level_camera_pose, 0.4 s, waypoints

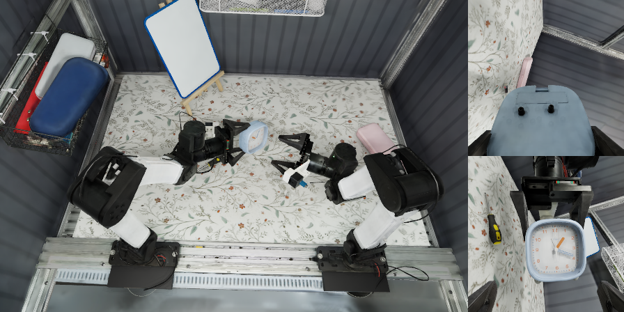R 143 733 448, -93 1 38, 12 -95 30, 93. L 39 723 487, 87 21 45, 4 -93 35, 88. Camera 885, 1 86 51, 100 -1 0
R536683362407501538512405530093 L510681372587521545504407535088

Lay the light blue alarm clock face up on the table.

R523681367411504546510404528093 L510681372587521545504407535047
